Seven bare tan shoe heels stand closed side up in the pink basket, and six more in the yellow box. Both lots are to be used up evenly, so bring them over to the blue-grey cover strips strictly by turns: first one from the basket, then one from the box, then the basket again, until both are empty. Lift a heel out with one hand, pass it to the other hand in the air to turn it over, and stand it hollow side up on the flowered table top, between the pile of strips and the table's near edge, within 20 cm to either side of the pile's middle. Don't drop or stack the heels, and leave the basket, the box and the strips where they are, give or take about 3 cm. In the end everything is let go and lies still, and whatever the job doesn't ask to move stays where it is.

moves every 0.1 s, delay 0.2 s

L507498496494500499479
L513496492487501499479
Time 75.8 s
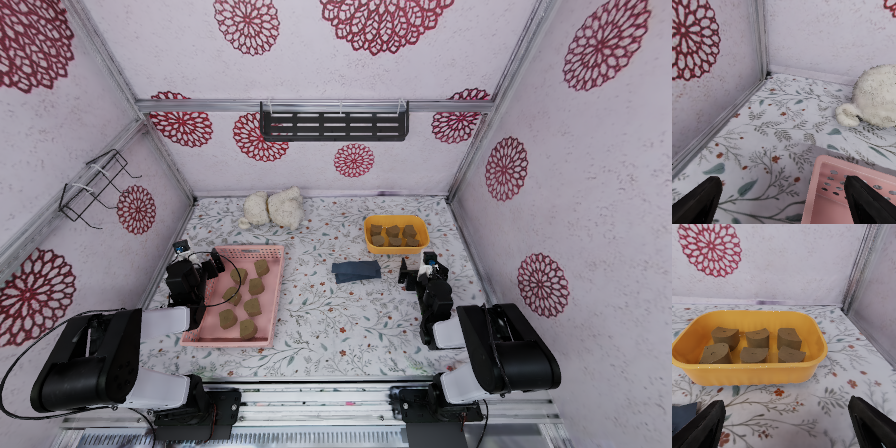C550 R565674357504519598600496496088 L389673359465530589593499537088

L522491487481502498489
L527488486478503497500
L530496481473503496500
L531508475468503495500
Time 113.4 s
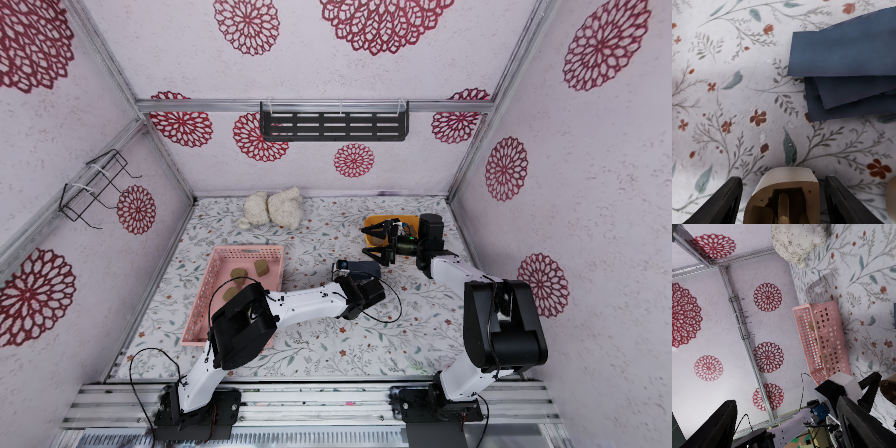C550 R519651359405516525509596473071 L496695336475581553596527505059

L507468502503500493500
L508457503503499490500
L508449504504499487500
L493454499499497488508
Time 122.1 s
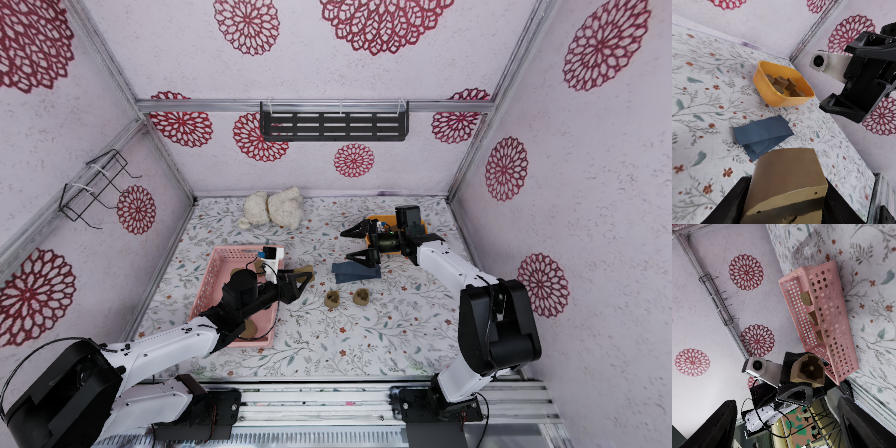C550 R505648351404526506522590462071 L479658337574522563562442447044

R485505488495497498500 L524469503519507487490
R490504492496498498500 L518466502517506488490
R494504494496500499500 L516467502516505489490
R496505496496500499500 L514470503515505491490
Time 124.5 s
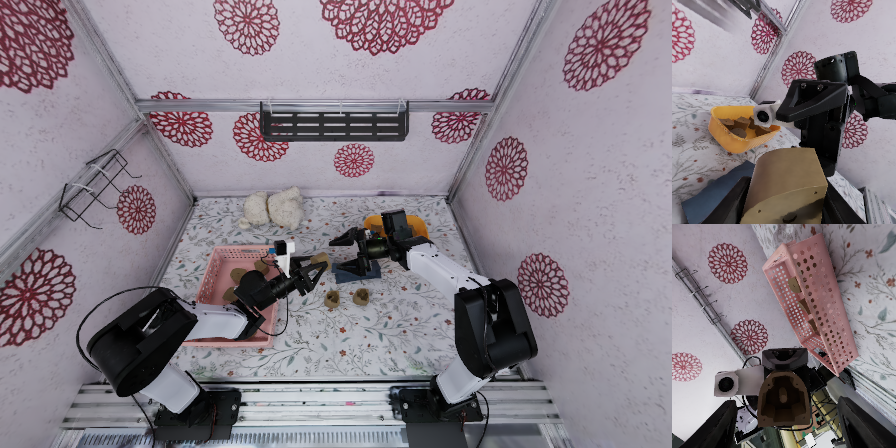C550 R498651346405530501526586455071 L490652341582494556546450427044

R478497495503502501500
R479493494502502501500
R484489497502502501500
R489488498502502502500
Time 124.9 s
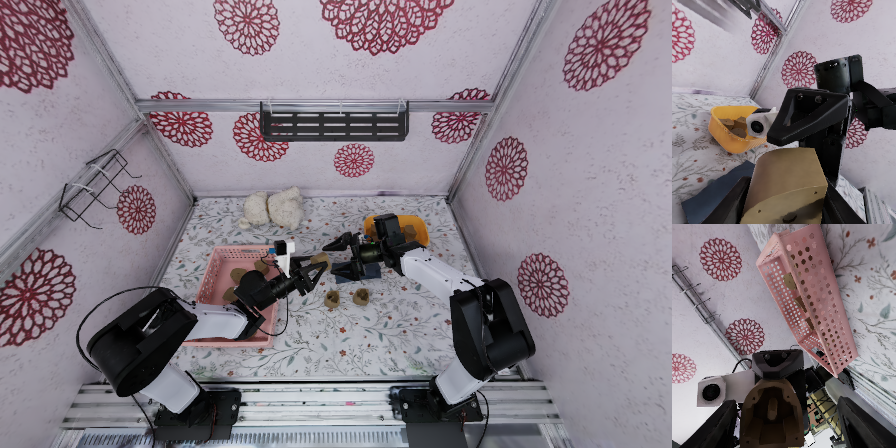C550 R492654342405531498528585455071 L490652341582494556546450427044

R494490500502503502460
R498492502501503501460
R500492503502502501477
R500494502501502501486 L499497501
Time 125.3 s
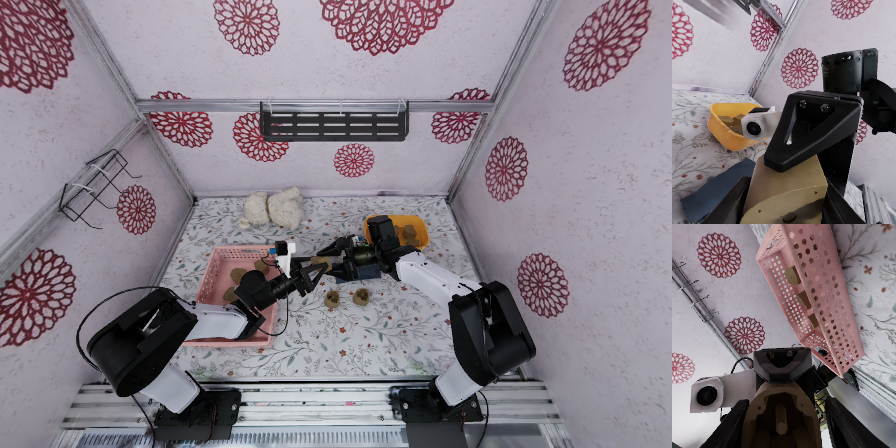C550 R489653341405530499527585455044 L491653341583495555545449427044

R500494502501502501486 L499497501
R500494502501502501486 L498497501
R499494502 L494497500501498499529
R499494502 L489498499501497499529
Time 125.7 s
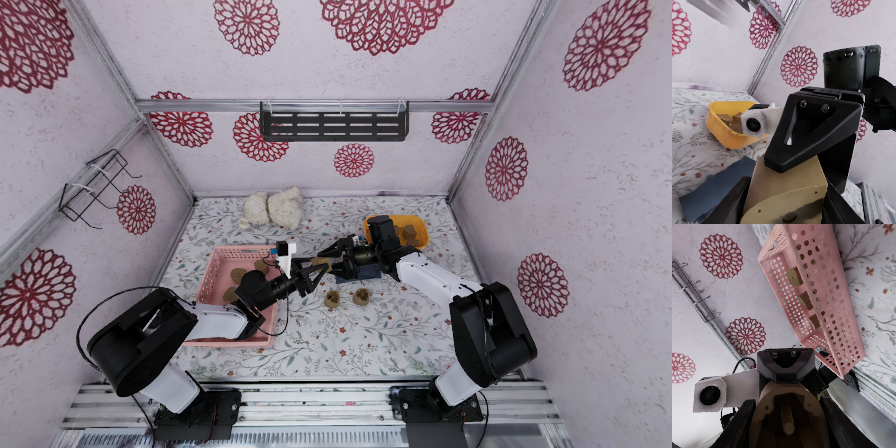C550 R489653341405530500527585455044 L491653341584495555545449427044

R507498505500500499490 L485500493500499499520
R515503508499499496490 L481502488
R526503507506498492490 L478505488498501501500
R535501507514497490490 L477507489497503502500
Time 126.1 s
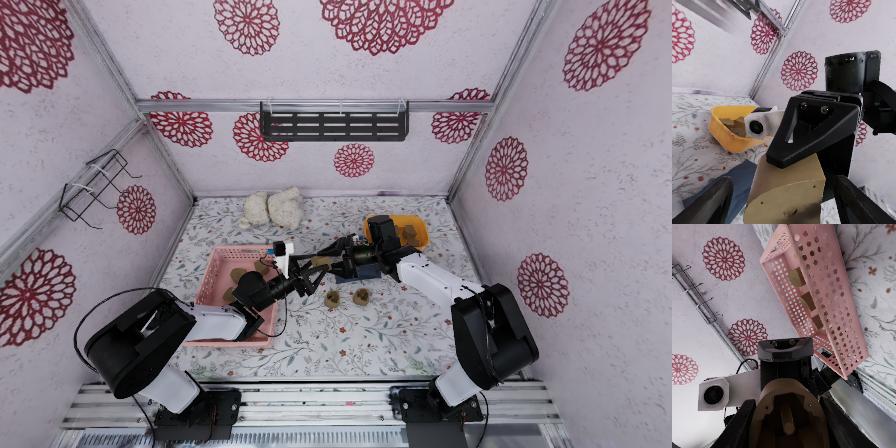C550 R491652342405532501528585455044 L487652340582493557547450427071

R537507502518495487490 L484507500491504502500
R535509497521493485490 L492507510485506503500
R533512493523491484490 L498507514477508502500
R533515490524491483490 L499504517472509500500
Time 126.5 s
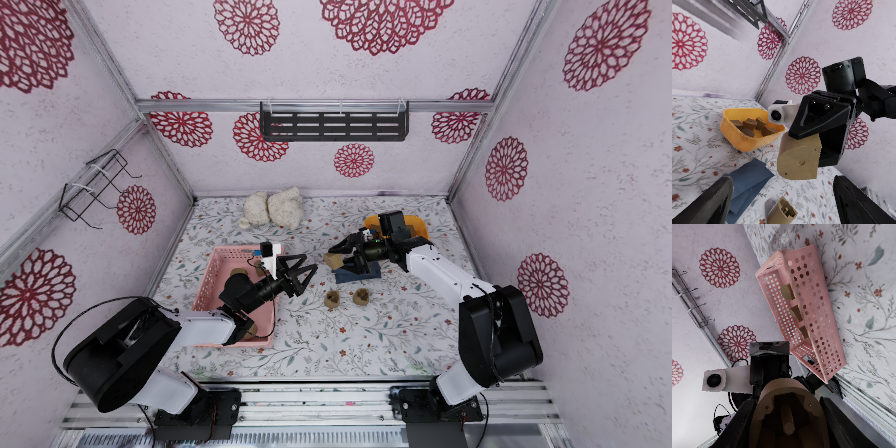C550 R500653344409540505536587467044 L481651341581495558548448429071

R533515491525491483490 L498510515468509500500
R532513492525491484490 L499518514465509500500
R531515492524491484490 L499519513463509500500
R531517492523492484490 L499517513462509499500
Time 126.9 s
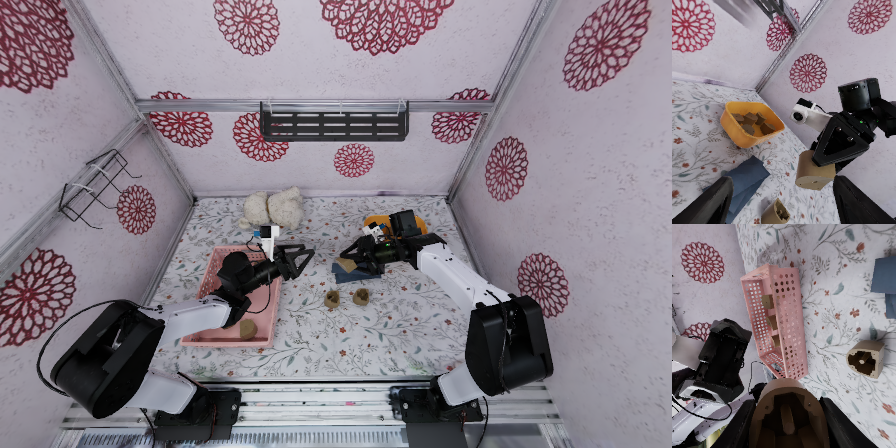C550 R508655343415551511550586493044 L480647350584504555543434439071

R531517494523492484490 L498516513461509499500
R530515495523492484490 L498517513460509499500
R530515496524492484490 L498517511460509498500
R529516495524492483490 L498516510460509498500
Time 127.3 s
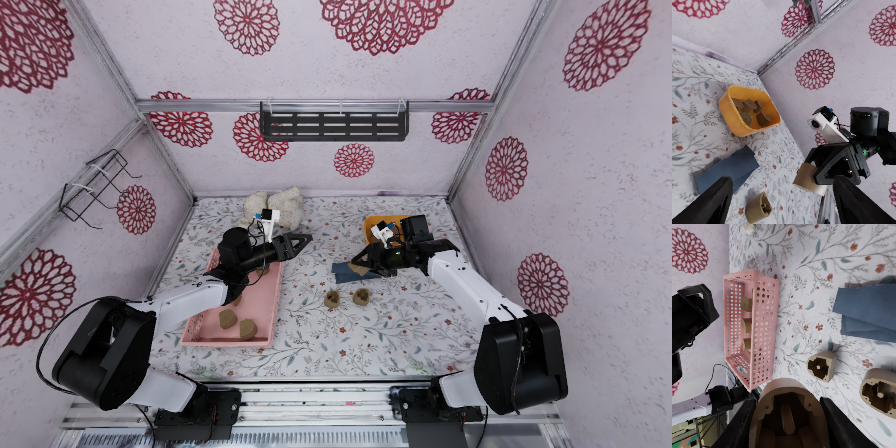C550 R517658342421558520562577516044 L478645357586515548538418457071

R528517496525492483490 L498514509460509498500
R527516499526492484490 L497512510461509498500
R526516501526492484490 L497511509461509497500
R525516502526492484490 L496511508461509497500
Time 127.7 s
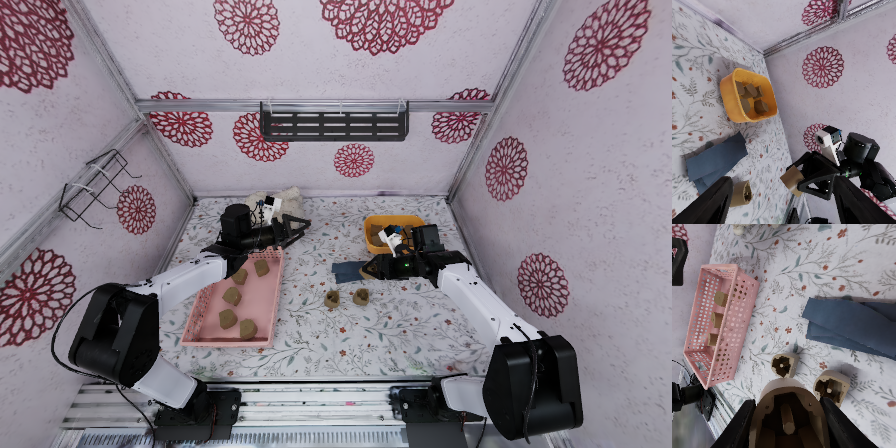C550 R525663339429564530570561536044 L477643365589524538533408480071

R523516503527492483490 L496511507460508497500
R522516504527492483490 L496510507460508497500
R521517505528493483490 L496508508461507497500
R519517506528493483490 L496508509462507497500
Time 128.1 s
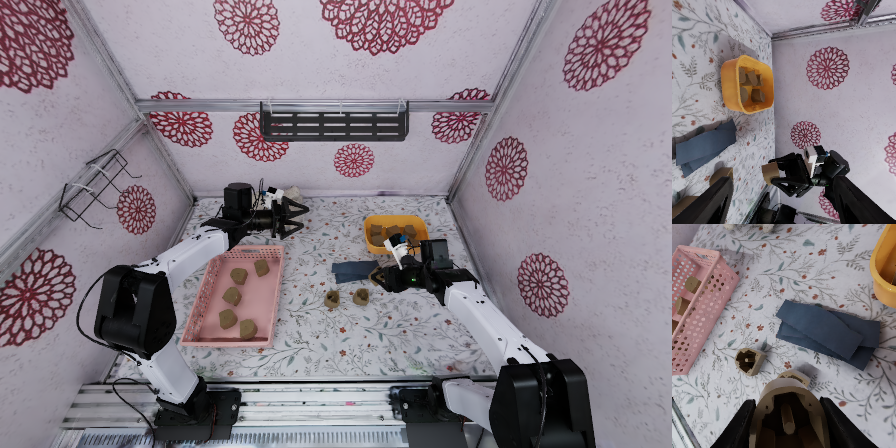C550 R532668338436565542575540553044 L476641374592529527529404504071

R513519505528493483490 L496507509462507496500
R508519506528492483490 L496506509463507496500
R504523505526492484490 L499508501467507496500
R501524505522492485490 L502509492472507497500
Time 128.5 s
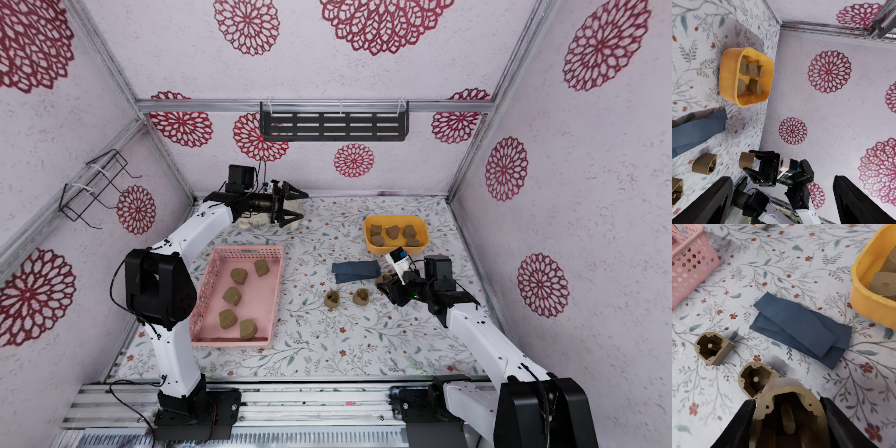C550 R536677337443562554576515563044 L475638383594531516527407524071

R499516506517494489490 L503511485476506497500
R498514507510496492490 L503509485482505497500
R498513506504497495490 L502509486486504497500
R497517503499498497490 L502508488488504497500
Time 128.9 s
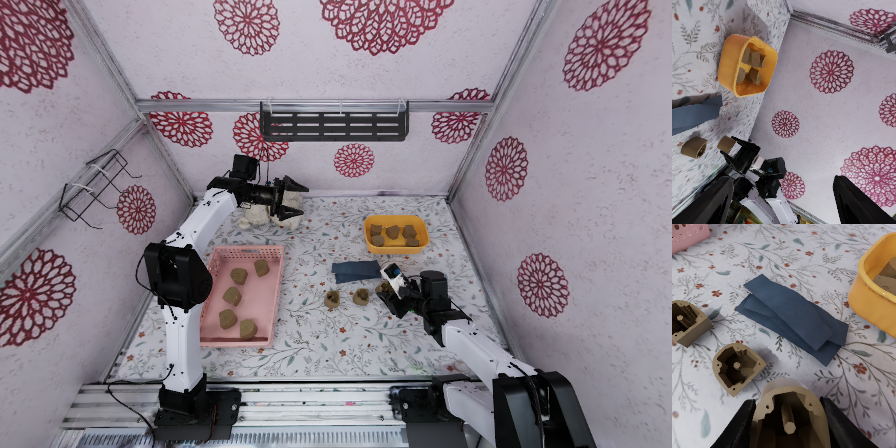C550 R536684336447559560573497568044 L476638384594532509527411537071

R498518500496498498490 L501508490490504498500
R498517498496498498490 L501508491490503498500
R498515498496498499490 L501507493492503498500
R498513498496498499490 L501505494495502499500
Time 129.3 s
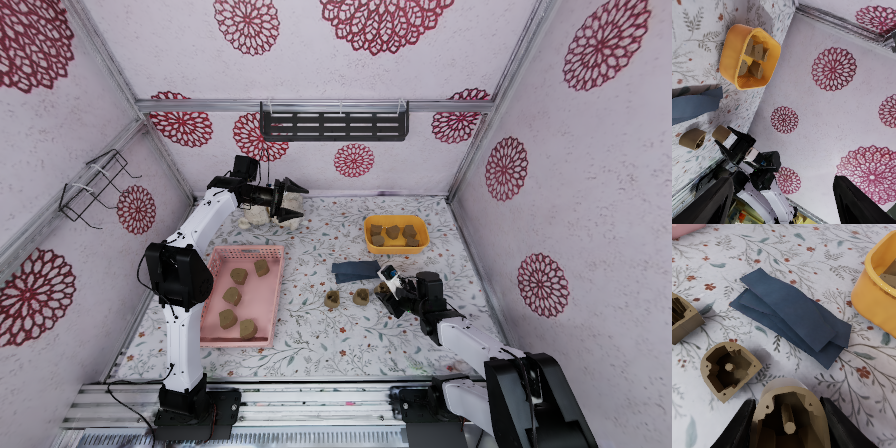C550 R536688337447561559573496569044 L476639383595531505526413542071

R497514497496498499490 L501503497497501499500
R497514497496498499490
R496514498496498499490
R498512498497499499490
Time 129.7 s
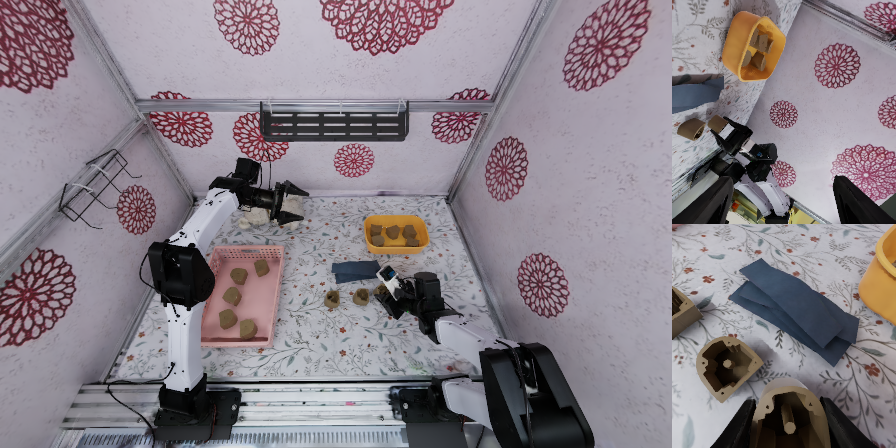C550 R535690336447563557572497570044 L476640382595530502526415545071

R499509498
R499506499
R499507498
R499507498
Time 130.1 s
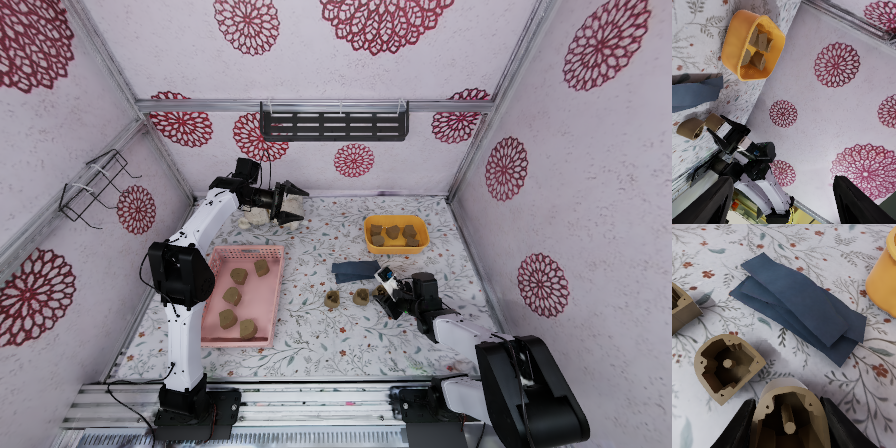C550 R534692337447563557572497570044 L476640382595530502526415545071

R500507497497499500490
R500507497497499500490
R500504498
R500502498
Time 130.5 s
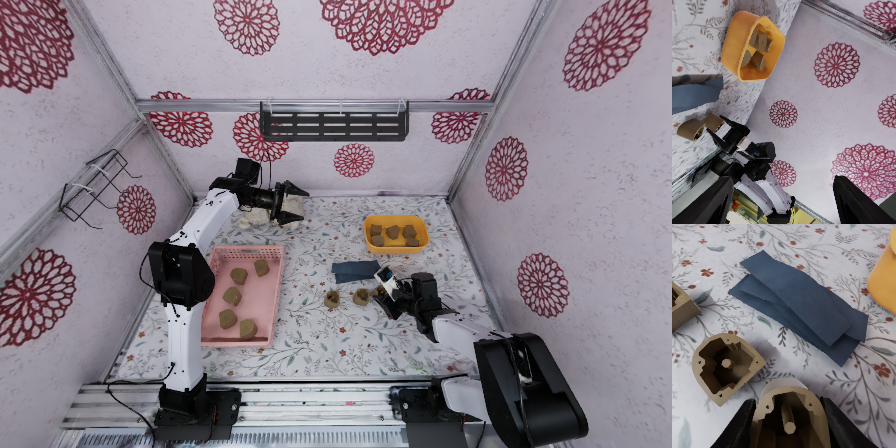C550 R534693336448564556572498570044 L476640382595530502526414545071

hold
hold
hold
hold
hold
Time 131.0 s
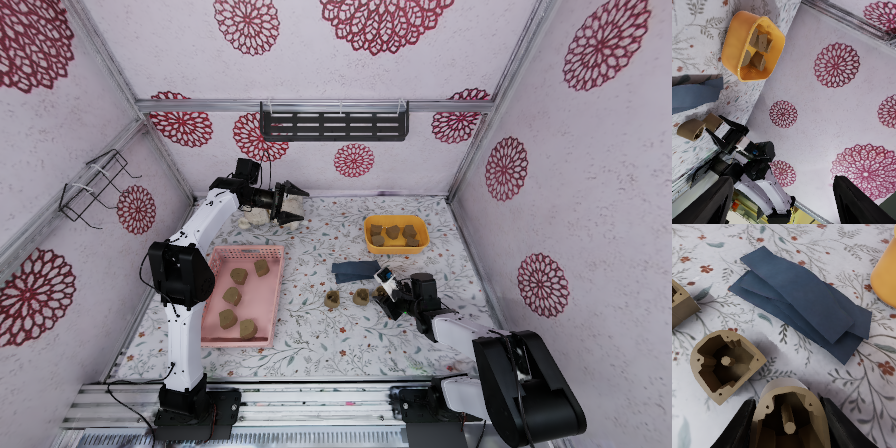C550 R534693336447565555571499570044 L476640382595530502526415545071

hold
hold
hold
hold
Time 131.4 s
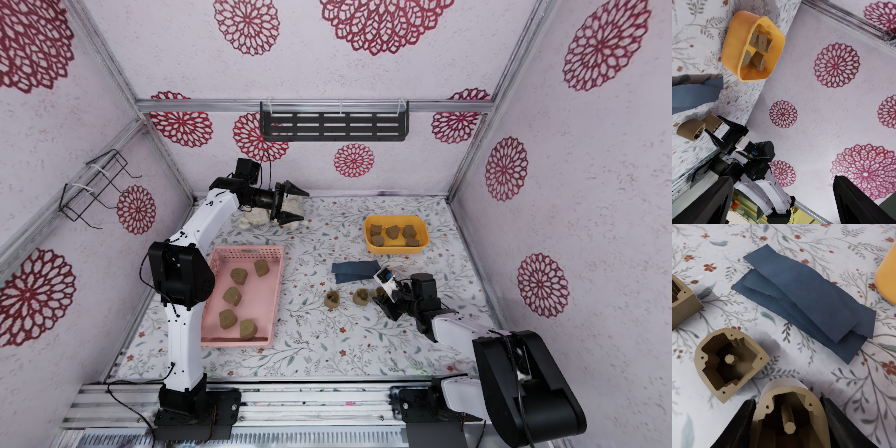C550 R534694335447565554571499571044 L476640382595530502526415545071

hold
R500504500500500500507
R500509498
R500508497499500500515
